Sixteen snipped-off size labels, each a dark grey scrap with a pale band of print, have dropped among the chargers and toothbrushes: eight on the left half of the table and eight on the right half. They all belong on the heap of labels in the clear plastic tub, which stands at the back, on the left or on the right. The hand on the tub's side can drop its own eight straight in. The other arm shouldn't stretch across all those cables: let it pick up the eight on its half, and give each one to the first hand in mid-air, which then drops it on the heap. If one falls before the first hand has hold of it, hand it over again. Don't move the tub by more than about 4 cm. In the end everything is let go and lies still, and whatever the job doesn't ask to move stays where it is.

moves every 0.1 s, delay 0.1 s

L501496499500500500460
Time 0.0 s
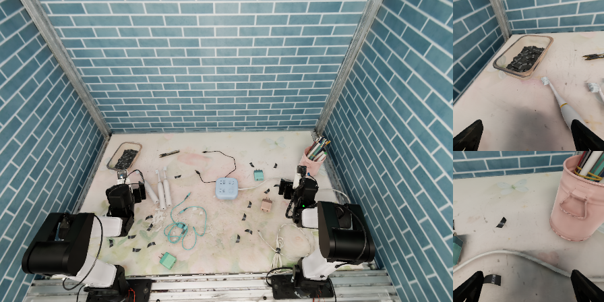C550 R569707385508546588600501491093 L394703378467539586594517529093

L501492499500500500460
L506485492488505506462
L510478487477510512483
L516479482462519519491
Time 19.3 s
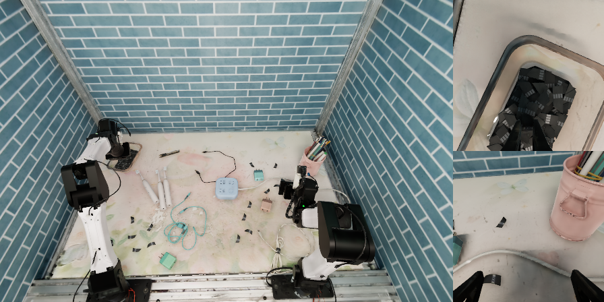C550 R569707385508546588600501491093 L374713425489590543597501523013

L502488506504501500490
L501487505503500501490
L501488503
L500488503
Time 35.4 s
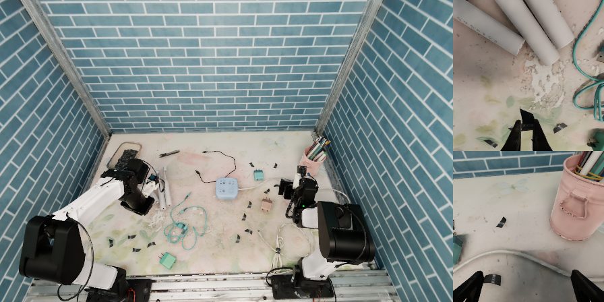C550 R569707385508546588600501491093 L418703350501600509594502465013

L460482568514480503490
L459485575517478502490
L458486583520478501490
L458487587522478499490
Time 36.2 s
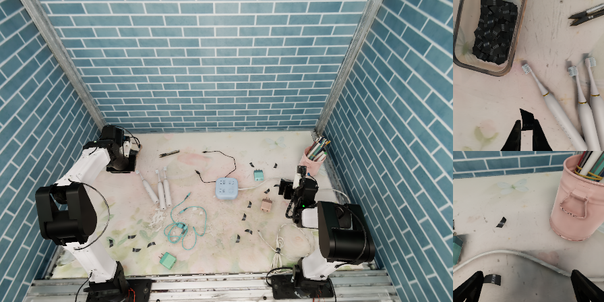C550 R569707385508546588600501491093 L393694397492592539599505509013

L457506588516488498490
L459512585512491498490
L467522569508495499490
L474531552505497499490
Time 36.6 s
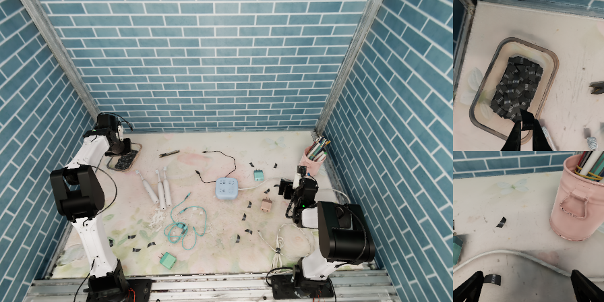C550 R569707385508546588600501491093 L381697423489586550598501520013

L484536527
L489534517
L492524511503500501490
L492518511504500501490
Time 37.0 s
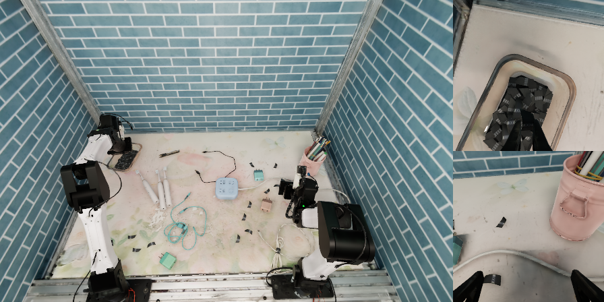C550 R569707385508546588600501491093 L379706427490587549598500520013

L492515510503500501490
L492512509503499501490
L492512508
L492512507
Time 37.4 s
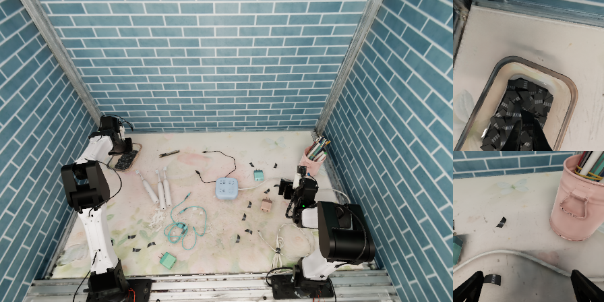C550 R569707385508546588600501491093 L379707428489586550598500520013

L492512506
L492512506
L493511505
L495509503
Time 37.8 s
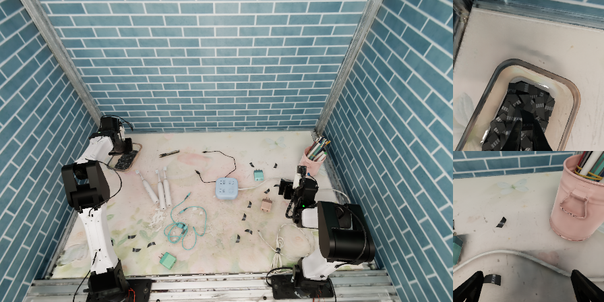C550 R569707385508546588600501491093 L377709429489585551598500521013

L497504501
L499500501
hold
hold
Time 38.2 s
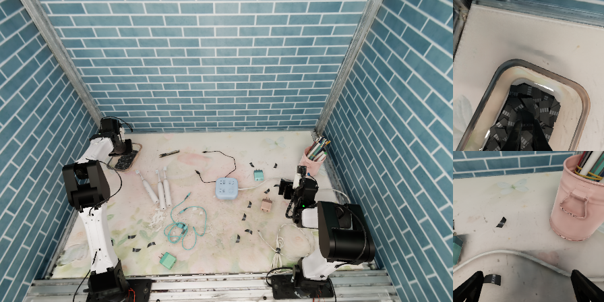C550 R569707385508546588600501491093 L377710430489585551598500521013

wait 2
L500495499500500500524
L501490499500501500524
L503474490499498498520
L506458481498496497500
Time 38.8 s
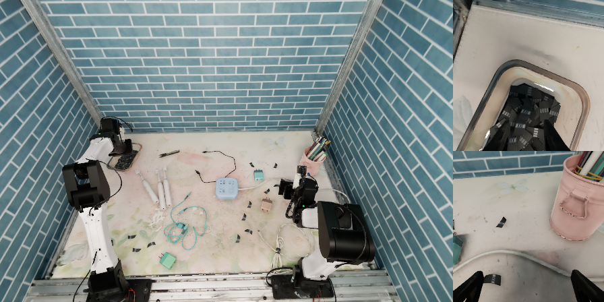C550 R569707385508546588600501491093 L377711429489586550598500521036

L512453456495483489500
L519447436494471483500
L524455418491459478500
L525469412488452476500
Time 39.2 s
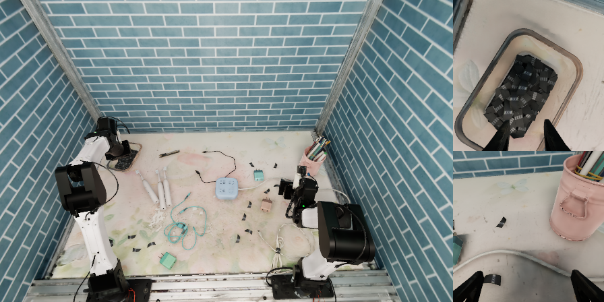C550 R569707385508546588600501491093 L380703416491590542593492537036

L527486410485449477500
L529497407483447478500
L530501406483447481500
L529499406483447485500
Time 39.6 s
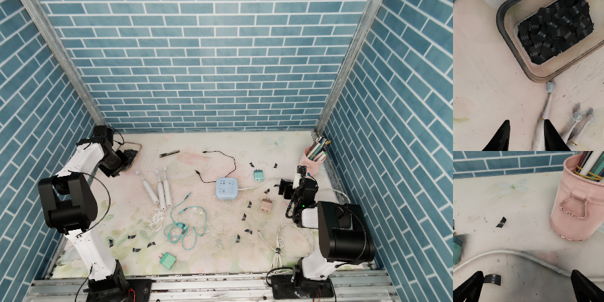C550 R569707385508546588600501491093 L388702385496598522557485581036

L528500408485449489500
L528502408485452491500
L527508408487459494500
L526512409488464496500
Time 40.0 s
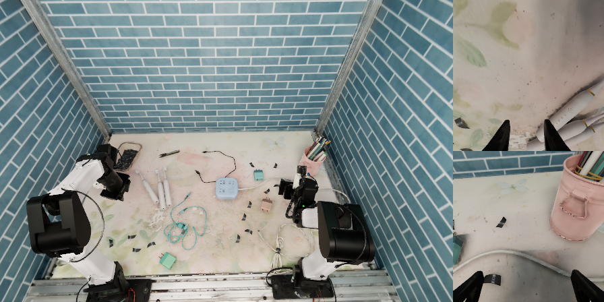C550 R569707385508546588600501491093 L397705358499600506514494599036

L524517418492476497500
L522521428496484499500
L516524450498491499500
L511525469500495500500
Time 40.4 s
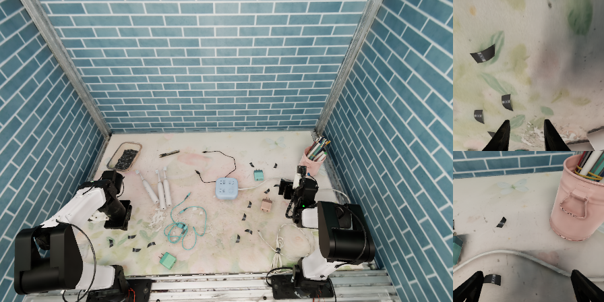C550 R569707385508546588600501491093 L404713333500600498496502600036

L505521488501496500500
L503516497
L502509500
L502506499
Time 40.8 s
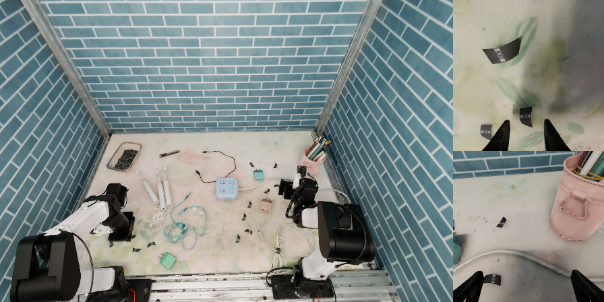C550 R569707385508546588600501491093 L405720331500600501493499600036

L503503496
L503501493
L503499492497500499500
L502499491496500499500
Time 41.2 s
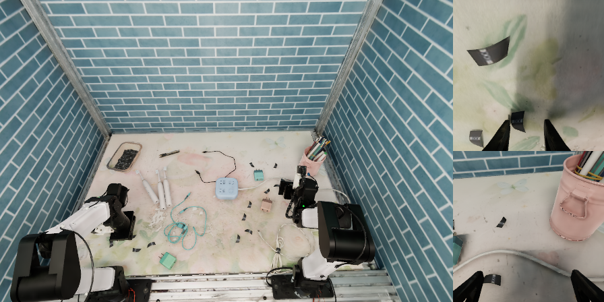C550 R569707385508546588600501491093 L405720332500600503493497600036

L502499490496500499500
L502499490496500499500
L502499491496500500500
L502499492497500500500
L501499495
